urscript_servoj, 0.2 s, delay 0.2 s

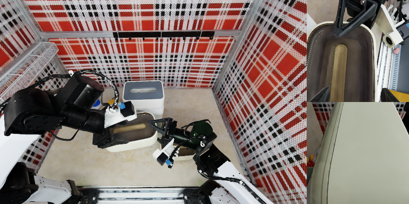R joints 31 48 34 13 -39 -91, 202 -58 331, 34 94 0, -1 0 100, 70. L joints -52 87 122 -89 17 22, 154 33 394, 13 -61 -78, -98 -19 -1, 62. Camera -53 -65 795, 64 0 -77, -1 -100 -1
servoj([0.5477, 0.8396, 0.5975, 0.2303, -0.6825, -1.5836]) # right
rq_move(66) # right
servoj([-0.8989, 1.5108, 2.1244, -1.5575, 0.2883, 0.3905]) # left
rq_move(89) # left

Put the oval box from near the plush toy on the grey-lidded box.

rq_move(79) # right
servoj([-0.7986, 1.2892, 2.0366, -1.5928, 0.3114, 0.3863]) # left
rq_move(87) # left
